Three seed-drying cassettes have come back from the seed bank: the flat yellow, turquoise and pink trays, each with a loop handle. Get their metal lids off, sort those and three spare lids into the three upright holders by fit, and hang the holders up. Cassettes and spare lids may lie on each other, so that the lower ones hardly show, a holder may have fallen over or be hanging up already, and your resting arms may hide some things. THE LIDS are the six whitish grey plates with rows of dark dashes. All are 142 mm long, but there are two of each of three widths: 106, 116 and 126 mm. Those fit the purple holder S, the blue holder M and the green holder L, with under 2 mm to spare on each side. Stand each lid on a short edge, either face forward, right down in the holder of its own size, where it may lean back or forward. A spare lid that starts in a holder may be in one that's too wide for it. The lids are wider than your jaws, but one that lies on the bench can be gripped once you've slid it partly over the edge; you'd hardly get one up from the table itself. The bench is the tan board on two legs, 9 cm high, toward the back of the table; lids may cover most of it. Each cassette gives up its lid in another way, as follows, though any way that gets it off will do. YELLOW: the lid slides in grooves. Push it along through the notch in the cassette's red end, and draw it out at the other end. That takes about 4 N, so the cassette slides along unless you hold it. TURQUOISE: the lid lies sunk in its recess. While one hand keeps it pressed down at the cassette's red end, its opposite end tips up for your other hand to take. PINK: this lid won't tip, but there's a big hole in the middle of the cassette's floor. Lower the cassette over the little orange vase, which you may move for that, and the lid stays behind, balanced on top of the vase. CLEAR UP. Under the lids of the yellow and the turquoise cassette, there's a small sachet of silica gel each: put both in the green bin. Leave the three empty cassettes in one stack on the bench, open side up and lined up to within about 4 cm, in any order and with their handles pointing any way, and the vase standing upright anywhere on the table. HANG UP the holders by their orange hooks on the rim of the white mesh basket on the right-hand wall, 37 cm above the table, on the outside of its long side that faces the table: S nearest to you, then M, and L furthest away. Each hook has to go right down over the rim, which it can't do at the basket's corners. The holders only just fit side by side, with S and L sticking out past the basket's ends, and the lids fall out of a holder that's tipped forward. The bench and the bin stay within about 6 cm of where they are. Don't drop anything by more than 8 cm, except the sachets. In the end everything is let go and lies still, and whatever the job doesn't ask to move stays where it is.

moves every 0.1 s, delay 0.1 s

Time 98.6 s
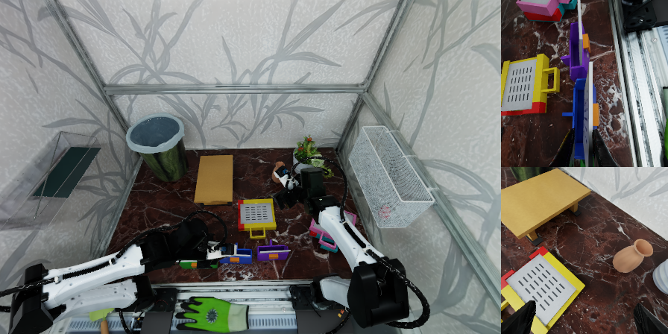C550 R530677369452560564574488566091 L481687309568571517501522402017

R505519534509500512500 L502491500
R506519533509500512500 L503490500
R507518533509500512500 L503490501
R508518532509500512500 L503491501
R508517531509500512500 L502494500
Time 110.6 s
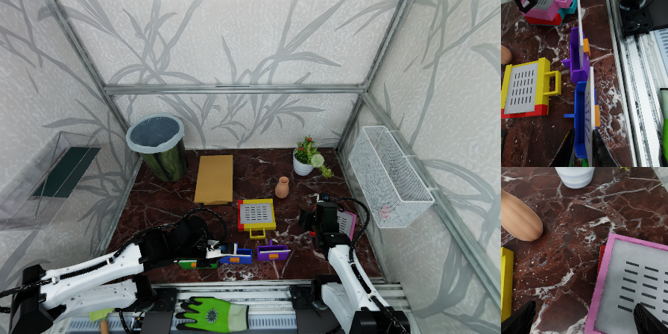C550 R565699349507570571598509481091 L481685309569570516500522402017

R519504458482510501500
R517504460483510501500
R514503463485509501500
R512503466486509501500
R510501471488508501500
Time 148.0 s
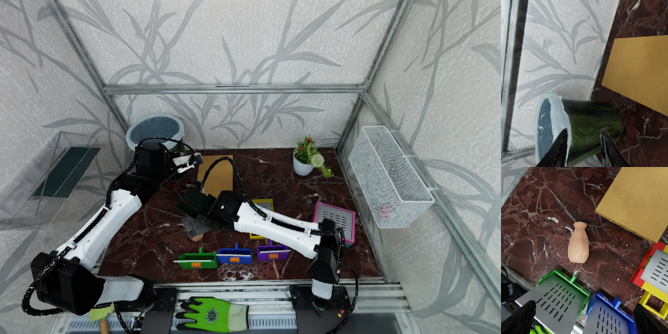C550 R462663329463585539583512554091 L438650383518549585532579448031

R502504500 L488525484482477489540
R499508501497499498500 L488527484481477489540
R498508501 L488529483481476490540
R498508502 L488529483481476490521
R497507502 L489529482481476491511
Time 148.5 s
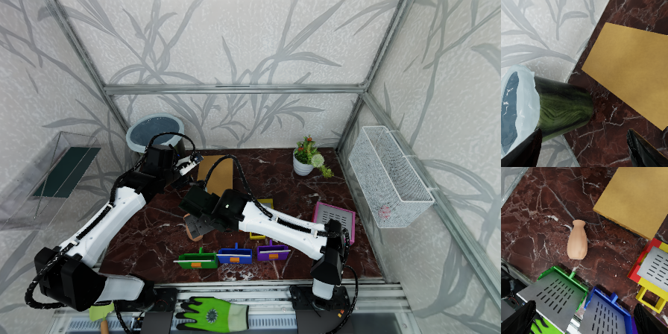C550 R465662328463585538583512554091 L436658379507563577554563444085

R497507501 L489529481480476491500
R496506501 L490529479480476491500
R497506501 L490529478480476491500
R497504501 L491529476480476491500
R499502501 L492529476480477492500
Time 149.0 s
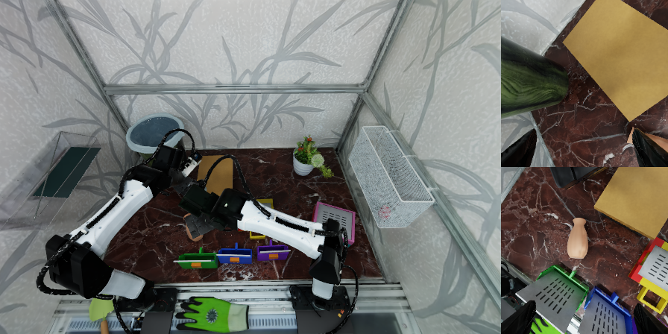C550 R464664328464586536583512555091 L435667375499578563574543448090

L492528475479477493500
L493528474479477493500
L494527473479477493500
L494527471478477492500
L495526471478477492500
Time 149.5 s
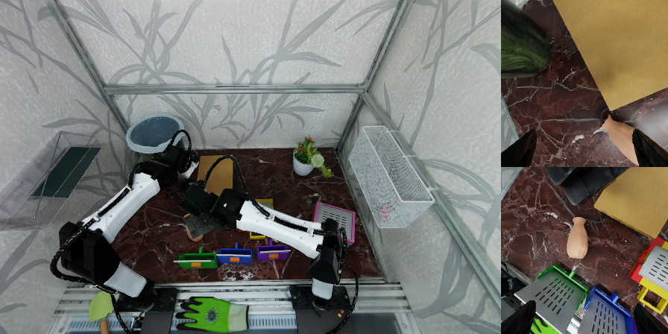C550 R464664328464586536583512554091 L434676370494589544590525463090

L495526471478477493500
L495525470477477493500
L494525470477476494500
L494523470476476494500
L494522469476476494500
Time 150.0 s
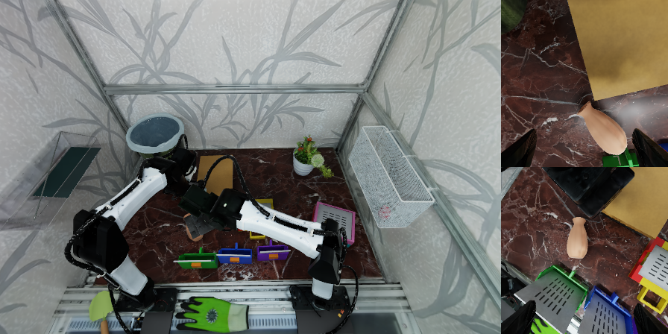C550 R464664328464586536583512554091 L436685364496597524598508483090

L495521468476476494500
L495520467475476495500
L496519468475477495500
L497518468474477495500
L497517467474477495500
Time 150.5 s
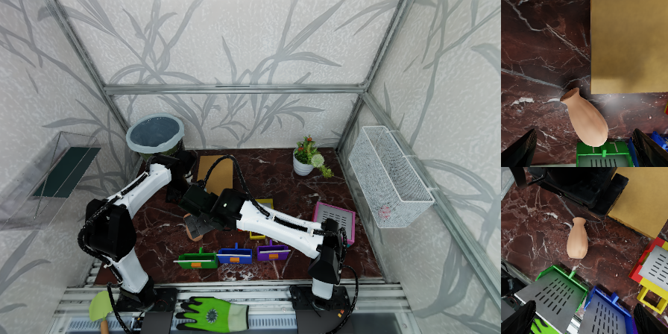C550 R464664328464586536583512554091 L437693360502600503600497508090

L498516466474476495500
L498515466474476495500
L498514467474478495500
L497510469477483497500
L497509469477485498500
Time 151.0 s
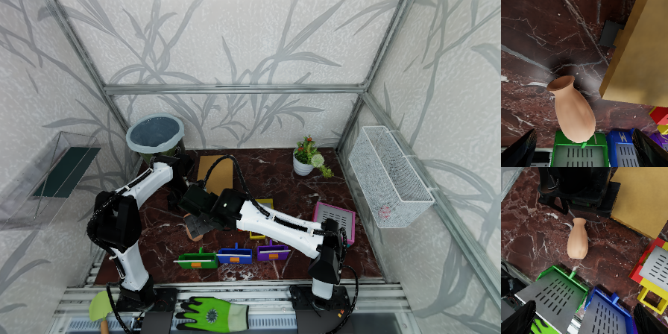C550 R464664328464586536583512554091 L438699356513598486594492533090

L497508469478487499500
L495508470478487499500
L494506471480489500500
L493506471480490500500
L493506471480491501500
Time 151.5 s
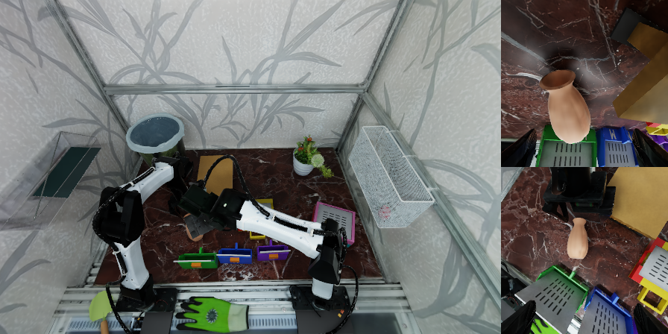C550 R464664328464586536583512554091 L439703355520595478589492545090

L493507470480491501500
L493504471482493501500
L493501471484495502500
L493499471485496502500
L493500471485497502500
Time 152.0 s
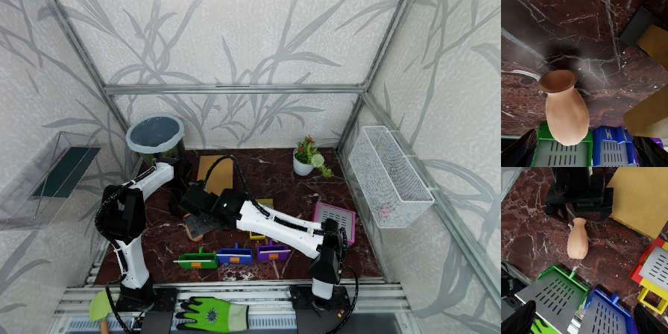C550 R464664328464586536583512554091 L439705354523594475586493551090

L493500471485497502500
L492500471485497502500
L493500473486498502500
L494499477488498502500
L496498483491499502500
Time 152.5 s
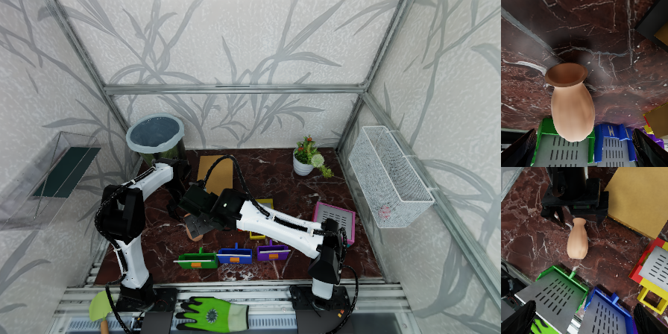C550 R464664328464586536583512554091 L438705351523592469585496553090

L498498488494500501500
L499498492496500501500
L499499496
hold
hold
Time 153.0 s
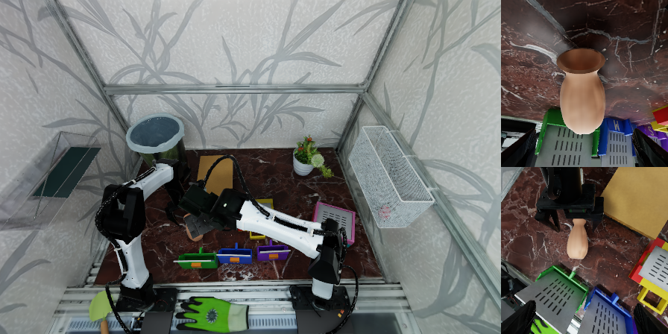C550 R464664328464586536583512554091 L437704347522590463585501553090

hold
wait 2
R507500494500499502500 L501503501
R514499489499499504500 L503507500
R526499482499498506500 L504511498
R531495478500497510500 L505515497502500500500
